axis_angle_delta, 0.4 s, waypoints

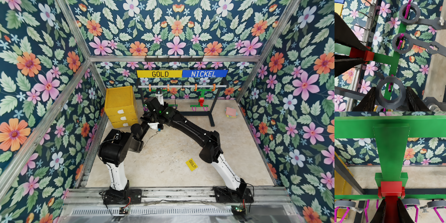R 472 105 251, 90 0 -43, 0 -100 -1, 16. L 443 148 187, 87 -46 14, 5 -21 -98, 40. Camera -117 68 886, 63 -1 -77, -1 -100 0

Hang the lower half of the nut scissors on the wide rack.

right position: 0.1 0.1 -0.3; rotation: -0.60 0.46 0.65 0.6; gripper: 0.2
left position: 0.8 -0.1 0.0; rotation: 0.16 0.05 -0.99 0.5; gripper: 2.8
